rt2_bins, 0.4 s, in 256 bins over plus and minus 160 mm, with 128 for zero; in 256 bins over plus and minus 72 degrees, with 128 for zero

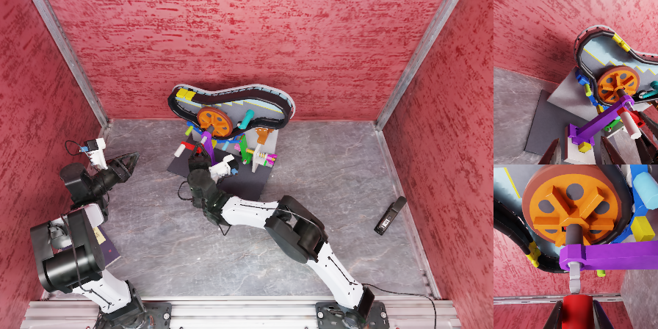R 452 144 198, 99 13 0, 0 2 -100, 24. L 419 346 202, 84 -54 -9, -36 -67 65, 35. Camera -132 21 962, 57 -3 -82, -1 -100 3

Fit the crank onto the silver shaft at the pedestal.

0 129 127 128 128 128 128 255 128 128 128 128 128 128 159
